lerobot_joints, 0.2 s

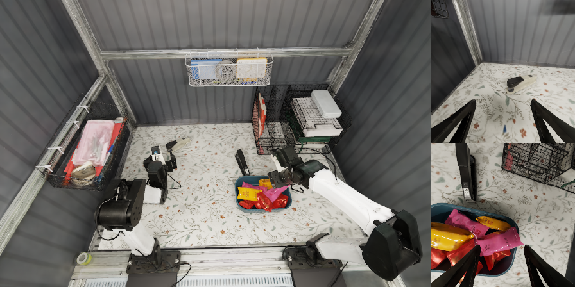R joints 23 73 54 -47 12 6, 283 -217 144, 44 -2 -90, 22 -97 13, 68. L joints -4 98 28 59 -15 0, 430 322 126, 96 20 -22, 19 -98 -4, 88. Camera -114 52 879, 63 0 -78, -2 -100 -2
{"right_j1.pos": 22.8, "right_j2.pos": 73.1, "right_j3.pos": 54.5, "right_j4.pos": -46.7, "right_j5.pos": 11.8, "right_j6.pos": 6.1, "right_grip.pos": 77, "left_j1.pos": -3.7, "left_j2.pos": 98.3, "left_j3.pos": 27.5, "left_j4.pos": 58.7, "left_j5.pos": -14.6, "left_j6.pos": 0.2, "left_grip.pos": 100}

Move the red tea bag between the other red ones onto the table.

{"right_j1.pos": 26.8, "right_j2.pos": 75.7, "right_j3.pos": 58.3, "right_j4.pos": -55.5, "right_j5.pos": 9.0, "right_j6.pos": 7.7, "right_grip.pos": 78, "left_j1.pos": -3.7, "left_j2.pos": 98.3, "left_j3.pos": 27.5, "left_j4.pos": 58.7, "left_j5.pos": -14.6, "left_j6.pos": 0.2, "left_grip.pos": 100}
